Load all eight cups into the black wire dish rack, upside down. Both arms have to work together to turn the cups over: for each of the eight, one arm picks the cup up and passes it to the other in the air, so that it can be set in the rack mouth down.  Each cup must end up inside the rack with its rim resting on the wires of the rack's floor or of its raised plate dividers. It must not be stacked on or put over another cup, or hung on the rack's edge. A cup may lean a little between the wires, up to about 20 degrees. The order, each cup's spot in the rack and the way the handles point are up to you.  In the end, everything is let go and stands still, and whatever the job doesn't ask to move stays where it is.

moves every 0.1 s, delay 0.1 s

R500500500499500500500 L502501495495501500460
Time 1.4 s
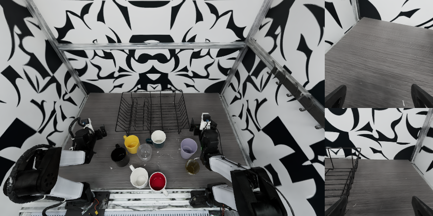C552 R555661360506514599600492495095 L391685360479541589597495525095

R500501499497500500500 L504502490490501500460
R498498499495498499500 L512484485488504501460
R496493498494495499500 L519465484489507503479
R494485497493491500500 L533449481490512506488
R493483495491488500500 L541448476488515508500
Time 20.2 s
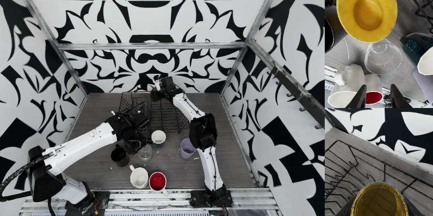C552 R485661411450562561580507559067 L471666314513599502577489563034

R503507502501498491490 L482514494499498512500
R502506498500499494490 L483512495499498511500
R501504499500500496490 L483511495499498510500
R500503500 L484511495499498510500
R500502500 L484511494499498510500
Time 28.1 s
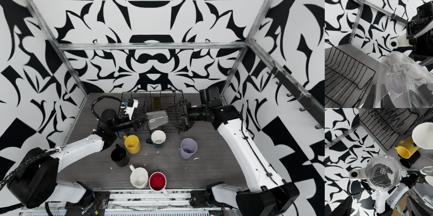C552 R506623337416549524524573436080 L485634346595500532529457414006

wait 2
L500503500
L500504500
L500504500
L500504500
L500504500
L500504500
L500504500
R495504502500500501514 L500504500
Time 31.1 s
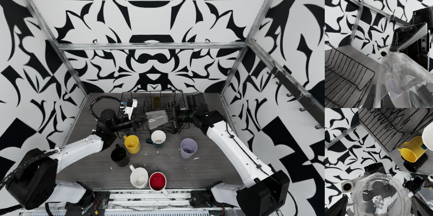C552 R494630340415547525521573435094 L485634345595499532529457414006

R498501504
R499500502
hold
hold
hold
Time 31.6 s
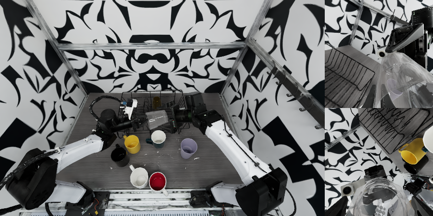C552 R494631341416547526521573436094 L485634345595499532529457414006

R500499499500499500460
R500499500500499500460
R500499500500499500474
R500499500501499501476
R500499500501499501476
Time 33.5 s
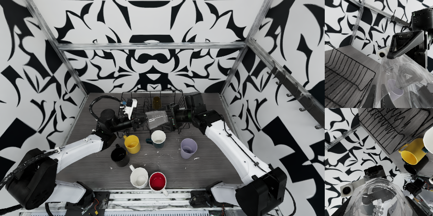C552 R494631341415547526521574436073 L485634346595499533529457414006

L501500500499500500529
R499499498 L500500500499500500529
L500500500499500500521
R502500502
R502500503499503499490
R502500503500503499490
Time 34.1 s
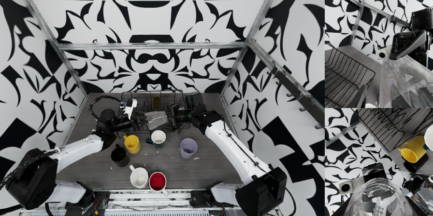C552 R493631340414545523522574437073 L485634346595499532529457415034

R507502502500502498490 L495500498
R512503503500501497490 L491500495500501501500
R519510513505499490490 L482512488498503506500
R525516523509498483490 L473526483496504511500
R525521542516494473490 L467549476493506523500
R523527555521491464490 L466565471491509533500
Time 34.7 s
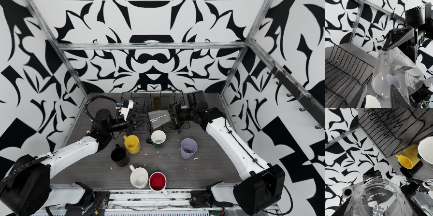C552 R499634347419553526531576443073 L478636342595507531531457415034

R524532570527489455490 L466573467489512544500
R527537578531488449490 L465574464488515551500
R529538585534487444490 L463567463488517557500
R530537589535486442490 L458568461487517564500
R528534589535487442490 L456565460485517567500
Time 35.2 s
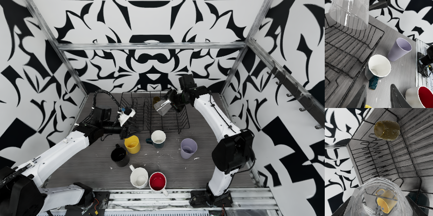C552 R506647384456577546580557482073 L466655335576563516541473413034

R525531586534487444490 L455557456484518567500
R521527576530489450490 L458542459485517559500
R517520571528490456490 L460529466487514553500
R514513553521494467490 L469519475490511539500
R510506539516496477490 L478512482493508529500
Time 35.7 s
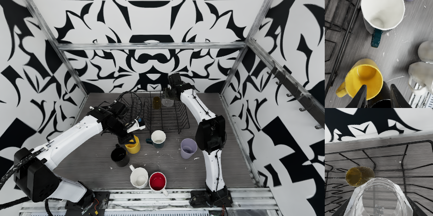C552 R511661407486576563599513507073 L460665325531595498537486408034

R506498523511499486490 L482509488495505519500
R503492515508500492490 L487507491496503512500
R501491511506501495490 L489506493496502508500
R500493509504502497490 L492505494496502506500
R500496507503502497490 L493505495497502505500
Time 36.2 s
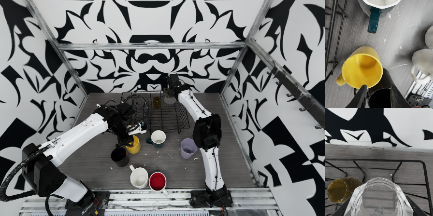C552 R512660412491573568599503510073 L457666324520598496536489407034

R500500505502502497490 L494505496497502505500
R501502503501502498490 L496504497497502504500
R501501502 L497503497498501503500
R501499502 L499501498
R501497502
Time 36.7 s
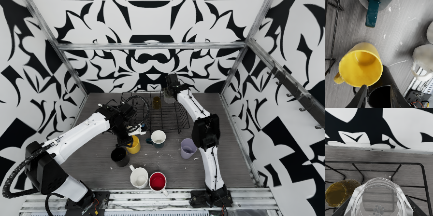C552 R512661413494572569600500509073 L455668323515599493535488407034

R500497501
hold
hold
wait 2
R500508500 L502506500
R499516500500499500490 L504512500
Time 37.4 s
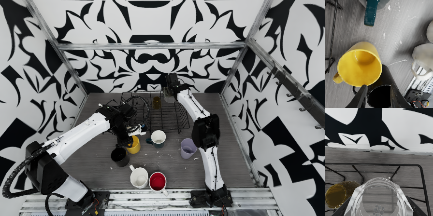C552 R512660414494571570600500509073 L455668323515599493535488407034

R500524500 L505518499
R500529498 L505523499
R500524499 L505524500
R499520500 L505525501
R499512500 L504519502
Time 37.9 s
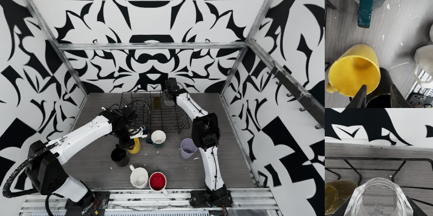C552 R512671413494572569600500509073 L457674322515599493533488406034

R500512500 L503518502
R500510500 L503517502
R500513499 L502519500
R501511498 L502516499
R501509498 L502514500
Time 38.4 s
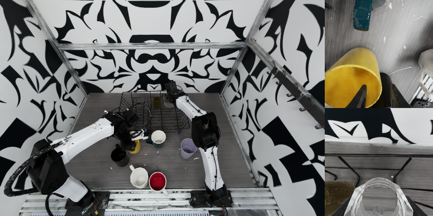C552 R512675414494571570600500509073 L457678322515599493533489406034

R501510498 L502513500
R501513497 L501514499
R501515496 L501515499
R501515497 L501515499
R501513497 L501513499
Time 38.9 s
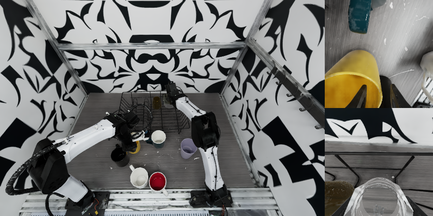C552 R512677414493570571600500509073 L458681322515599493533489406034

R501511497 L500511499
R501510497 L500509499
R502511496 L499508499
R502509496 L499508498
R501506497 L498508498
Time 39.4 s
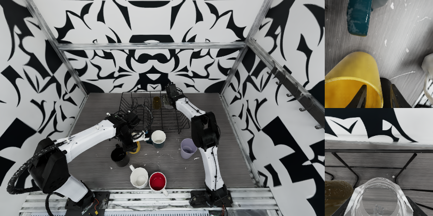C552 R512679413494571570600500509073 L458682322516599494533489406034

L499507498
L499504499
hold
hold
hold
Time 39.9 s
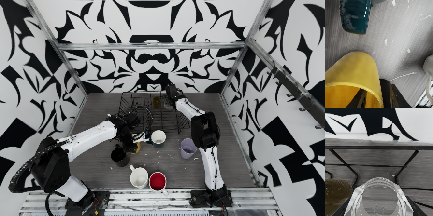C552 R512679413493571570600500509074 L458684322515599493535488407034

hold
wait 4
R501501499500500499514 L500499500500500500467
R501501499500500499514 L500499500500500500467
R500501499500500499513 L500499500500500500486
L499499500500500500494
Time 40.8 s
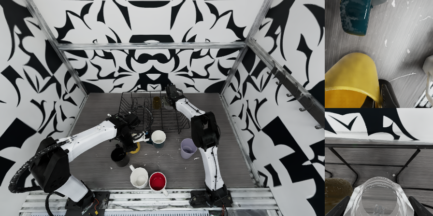C552 R512680413493571570600500510086 L458684322515599493535488407007

R501498501 L499499500500500500494
L499499500500500500494
R501496499500500500500 L499498496
R502494498499500499500 L499497493
R502487497 L498489488498500501494
R502480497498500499500 L497482484497500502494
R499467497499501502500 L501469487497497501494
R497456499501501505500 L507456494499493498494
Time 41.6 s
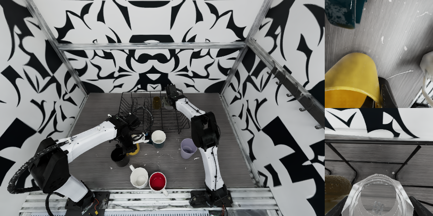C552 R512678413494573568599499510087 L458683318512599489535486407007

R494451491501501511500 L511447501501485493494
R491448483501500516500 L513445504501479489494
R488442472502500524500 L512444504498471485494
R485440465503500530500 L511442506496465482494
R483446456502500536500 L512435511494458479494
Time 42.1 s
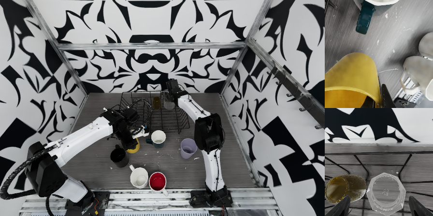C552 R509665406482571569598515510087 L461667319523597492556480419007

R480451454502500541500 L513429514492454476494
R478453449502500545500 L517421517489452472494
R478450447502500549500 L518418519487451469494
R478445445503500552500 L519418520483452467494
R478440443504500554500 L519418520481454465494
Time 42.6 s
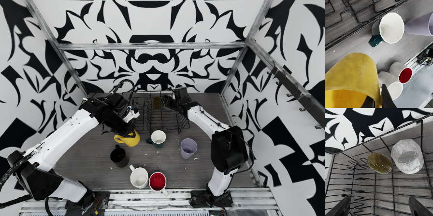C552 R504655383453557567580560505087 L464645328549587501583454468007

R479438442505500554500 L519421520479457463494
R480438441505501555500 L520424522478460462494
R480439440505500554500 L520429523477465461494
R482440439505500554500 L520430524479469460494
R486441443505500551500 L519436523480474461494
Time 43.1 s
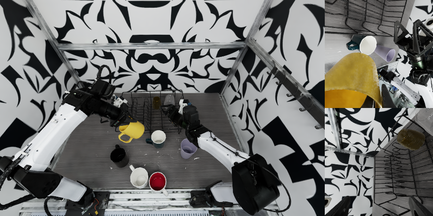C552 R498644358432522570533594502087 L468628337572569511564429531007

R490443445505501549500 L518440522481478462494
R493447451504503545500 L516448517483484465494
R497452455503503542500 L514454514484488468494
R500459463502503536500 L512459511489492472494
R502465469502503531500 L510461508492495475494
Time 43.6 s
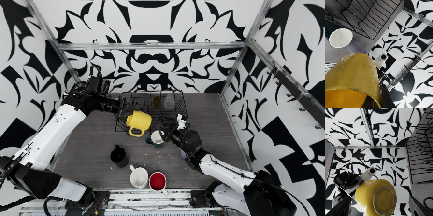C552 R491634336428489568487599503087 L472623345585550516528431567007

R502473477502503523500 L507463504497498480494
R502479483501502517500 L505463500501500484494
R505484492501502511500 L504464498505502487494
R505489497501502507500 L504466496507503489494
R505492499501501505500 L503468495508504490494
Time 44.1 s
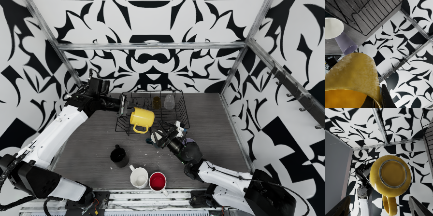C552 R490629330432476569470595504087 L473622348588544517517437576007

R503493498501501504500 L503468494509504491494
R502495498 L502469494509504491494
R502496498 L502469494509504491494
R501497498 L502471495509504492494
R500498499 L502478496507503494494
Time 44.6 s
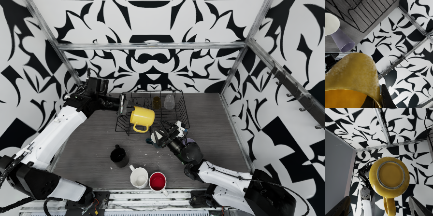C552 R491628330434474570467594505087 L473617347591539517515433573007

R500498499 L502487499505502497494
L501494501
L501498502
L500499502
L500499502
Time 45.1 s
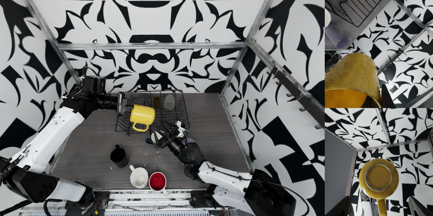C552 R491628329434473570467594505087 L474614346592535517514430570007

L500499502
L500499502
L500500502
L500502502
L500503502
L500503502
L500503502
L500504502
L500504502
L500504502
R496497501497499500508 L500504501
R492494503493498500508 L500503501
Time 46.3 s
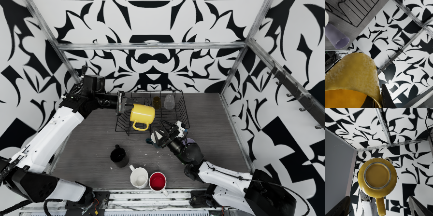C552 R491628329434473570466594504090 L474613346592535517514429569007

R488492505492498500500 L500502500
R485490507491498500500
R484495508493499499500
R484499509494500498500
R484501511496501498500
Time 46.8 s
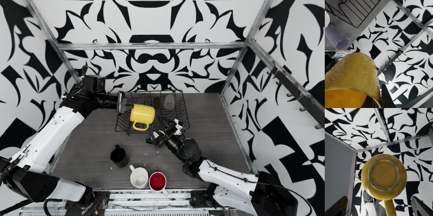C552 R487623330432476569464593498094 L474613346592535517514430570007

R484502513496501498500
R486501515497501498500
R488498516
R491499512
R493500512
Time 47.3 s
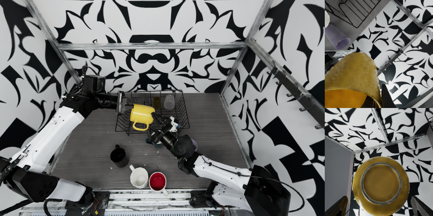C552 R482623334432478570465594496094 L474613346592535517514430570007

R494501512
R493500514
R495499515
R495500515
R496500514
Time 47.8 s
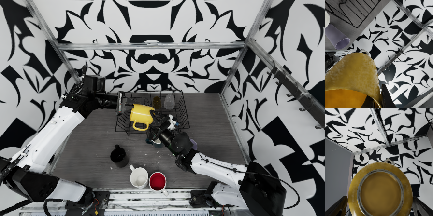C552 R481623337433479571466594495094 L474613346592535517514430570007

R496500512
R496499509
R496499507
R497499506
R497499506
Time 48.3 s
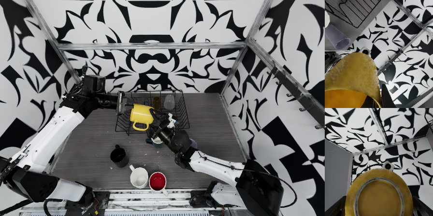C552 R481623338432480571466594495094 L474613346592535517514430570007

R498498506
R498498506
R498499504
R498501502
R499502501
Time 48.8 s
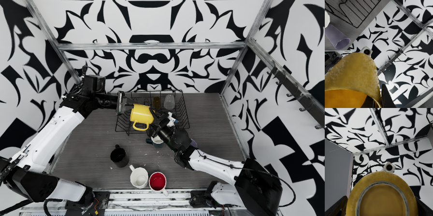C552 R480622340432479571466594495094 L474613346592535517514430570007

hold
hold
hold
R500500500500500500464
R500500500500500500464
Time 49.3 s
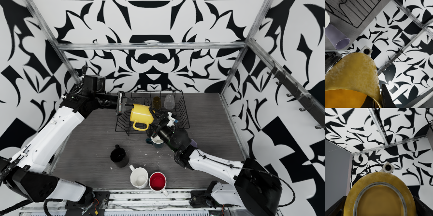C552 R480623340432480571467594494081 L474613346592535517514430570007

R500499500501500501478
R500499500501500501478
R500499500501500501477
hold
hold
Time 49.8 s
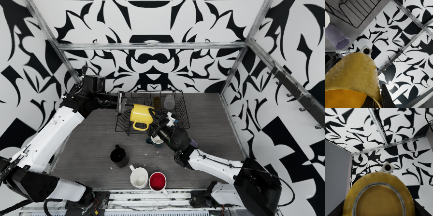C552 R480623340432480570466594494081 L474613346592535517514430570007

hold
hold
L500501500499500499528
L500500500500500499528
R501498499 L500501500500500500521
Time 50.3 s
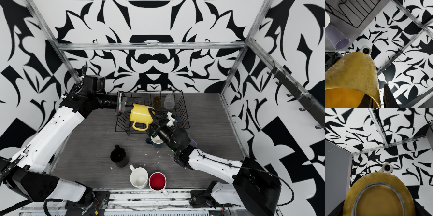C552 R479625340432482571467594493081 L474613347592534518513429569033

R503493498 L500503499
R503493498 L499503499
R503493498 L499503499
R505495497 L493502496498501501500
R508495496502499502490 L488501493497502501500
R509500500503497497490 L477497490498504502500
R509502503505496492490 L467492489500504502500
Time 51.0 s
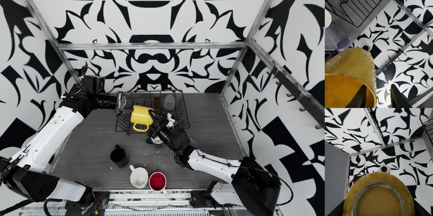C552 R481628341431484571470595492081 L470613346592535516514431571034

R501502513508493484490 L464494478506509505500
R490504518510491477490 L467503466509514509500
R479505528512489469490 L481519449513522515500
R472505535515487463490 L491530439516528519500
R469512538516485456490 L501543429519534523500
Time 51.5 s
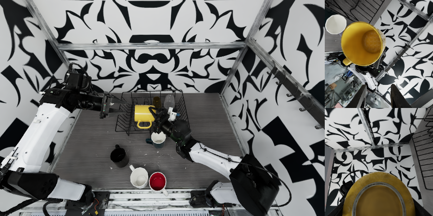C552 R479631351424499565498600499081 L460613336590543508531424557034

R470521538516485451490 L506550422523538528500
R470527534516484447490 L508557417526542532500
R472531531517484444490 L506559420529544534500
R474534524517484443490 L504562429531545535500
R475536519517484443490 L503563439533545535500
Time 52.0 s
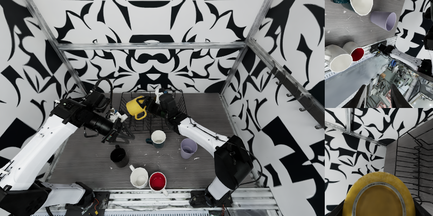C552 R467636369424533556553582523081 L468632302568571479572431501034

R477537511516485444490 L503562451533544534500
R476537504515485445490 L504559462534543533500
R478536497514487449490 L504554475533539530500
R482534495513488453490 L504552485531537528500
R486530493511491459490 L503547494527531525500
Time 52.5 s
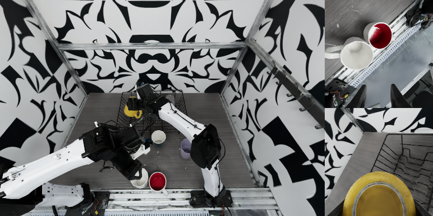C552 R453648374446565553582528550081 L474654278521596482567472431034

R489525494510493465490 L502540497524528522500
R493517494508495475490 L499529501518520517500
R496510495506497482490 L497521503514515514500
R501504497504499489490 L493512507510508510500
R502499499503500493490 L492507507507504508500
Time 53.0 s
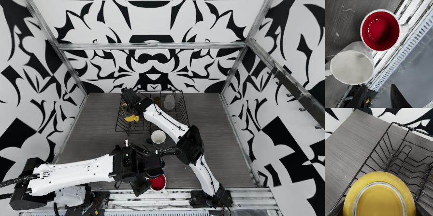C552 R448654372458572555582504557081 L477663275505600493552492415034

R503498499502501496490 L492504507506503506500
R502497499501501497490 L492504506505502506500
R501497499 L492504506504502506500
R500497498 L492504505504502506500
R500498499 L493504504503502505500
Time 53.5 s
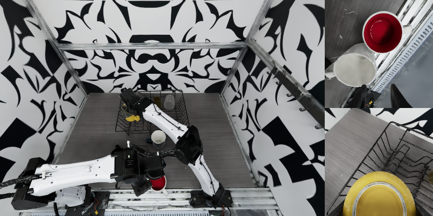C552 R449654372460572556582501557081 L477663276505600496551495414034

L493503502502501504500
R500502499 L495501501501500503500
R500503499 L496500500
L498500499
hold
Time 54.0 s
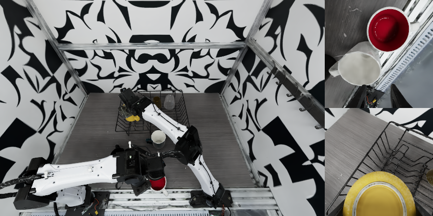C552 R449654372461573556582500557081 L475664277500600499550499414034

hold
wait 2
R499508500501499500490 L502506500
R499517499502499500490 L502513500
R499526498 L502519500
R500522497503500501490 L503522500
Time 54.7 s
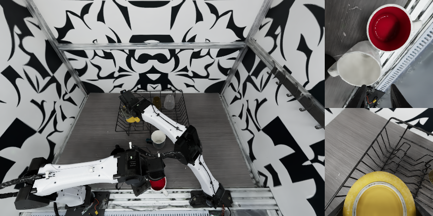C552 R449663372464575555582498557081 L474667276499600498550499414034

R499509498504500504490 L505521500
R499502499505500505490 L506521501
R500496499505500506490 L506520501
R500492500504500506490 L507518500
R500489500504500505490 L507515500
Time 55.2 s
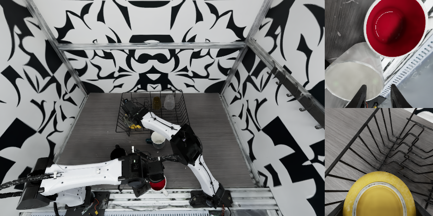C552 R449676371464575555582497557081 L474674276498600498550499414034

R501485499504500505490 L506510500
R502489498503500504490 L505508500
R502491498502499503490 L504508500
R502494498501499503490 L503509500
R502497497 L503509500
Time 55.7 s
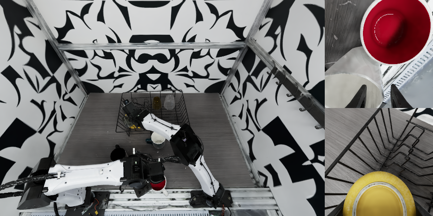C552 R448676372462573558582498557081 L475678276499600499550499414034

R503500497 L503509500
R503503496 L503509500
R503503496 L502507499
R504502496 L502505500
R504503496 L502503500
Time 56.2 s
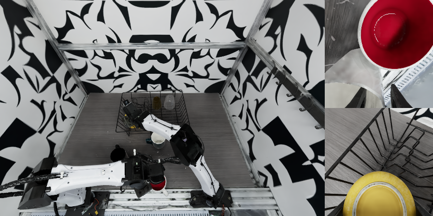C552 R448676372461571559582497557081 L475680276500600499550499413034

R504503496 L502503500
R504503496 L502503499
R504503496 L501503499
R504503496 L501502499
R504503497
